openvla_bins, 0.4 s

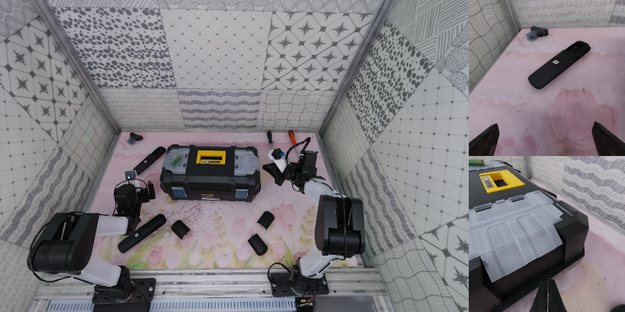R 133 49 903, -78 -18 60, 54 -67 51, 0. L -418 127 922, -28 -43 86, 96 -11 26, 92. Camera 896, 2 -60 -80

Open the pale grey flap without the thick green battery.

128 128 128 129 127 128 0 128 128 128 128 128 128 255
